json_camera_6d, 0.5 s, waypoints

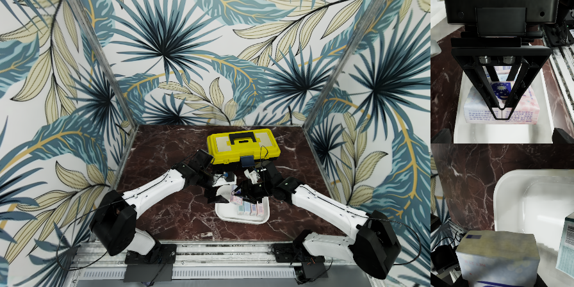R 98 224 773, -73 36 58, 67 54 51, 43. L 48 199 753, 76 48 44, -12 77 -63, 88. Camera 880, 2 -63 -78
{"right": {"position": [0.098, 0.224, 0.773], "rotation": [0.129, -0.761, 0.635, 0.666, 0.541, 0.513], "gripper": 0.043}, "left": {"position": [0.048, 0.199, 0.753], "rotation": [0.636, -0.428, -0.642, -0.121, 0.767, -0.631], "gripper": 0.088}}

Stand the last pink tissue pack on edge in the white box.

{"right": {"position": [0.097, 0.223, 0.772], "rotation": [0.130, -0.764, 0.632, 0.662, 0.541, 0.518], "gripper": 0.032}, "left": {"position": [0.069, 0.201, 0.765], "rotation": [0.628, -0.424, -0.653, -0.108, 0.783, -0.613], "gripper": 0.088}}
